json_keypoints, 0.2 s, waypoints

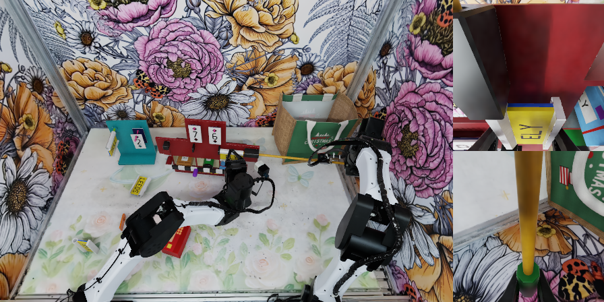R 410 -498 175, 45 -30 -84, 86 -12 50, 17. L 457 -87 156, 99 15 -1, -1 1 -100, 54. Camera -135 -58 885, 65 -1 -76, -1 -100 1
{"right": {"points": [355.9, -462.7, 276.2, 393.5, -496.1, 165.6, 425.7, -500.5, 184.3]}, "left": {"points": [338.4, -104.5, 157.4, 456.7, -86.5, 119.5, 457.4, -86.9, 193.4]}}

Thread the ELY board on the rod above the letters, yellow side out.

{"right": {"points": [355.4, -453.4, 280.9, 401.5, -484.0, 173.8, 421.6, -486.7, 185.8]}, "left": {"points": [338.4, -104.5, 157.4, 456.7, -86.5, 124.7, 457.3, -86.8, 188.1]}}
